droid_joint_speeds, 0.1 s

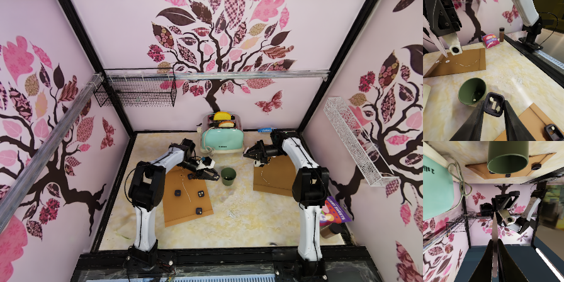R joints 7 137 124 -79 -80 88, 438 -85 213, -12 98 -18, -99 -12 1, 9. L joints -13 120 88 -56 67 91, 351 66 141, -19 -90 -40, -97 23 -6, 32. Camera -85 39 907, 65 5 -76, 8 -100 0

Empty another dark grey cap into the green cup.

[0.18, 0.04, 0.06, -0.11, 0.04, -0.08, 1.00, -0.16, 0.50, 0.79, -0.25, 0.03, -0.09, 0.78]
